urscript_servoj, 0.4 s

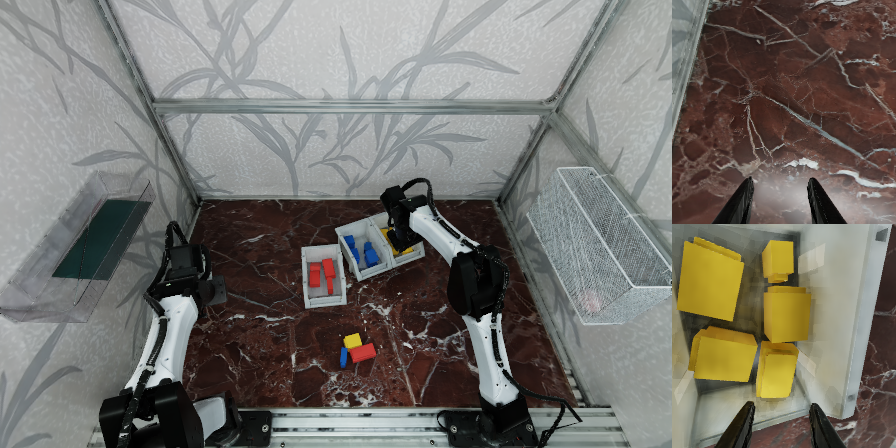R joints 21 137 122 -64 19 -3, 493 -173 73, 28 -25 -93, 33 -88 34, 41. L joints 14 70 50 -40 0 0, 290 377 136, 46 12 -88, 24 -97 -1, 39. Camera -106 58 904, 63 0 -78, 0 -100 0
servoj([0.3613, 2.3893, 2.1347, -1.1183, 0.3303, -0.0560]) # right
rq_move(143) # right
servoj([0.2450, 1.2177, 0.8764, -0.7023, -0.0040, -0.0023]) # left
rq_move(149) # left

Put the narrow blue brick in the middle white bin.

servoj([0.3583, 2.4124, 2.1369, -1.1098, 0.3321, -0.0687]) # right
rq_move(128) # right
rq_move(148) # left
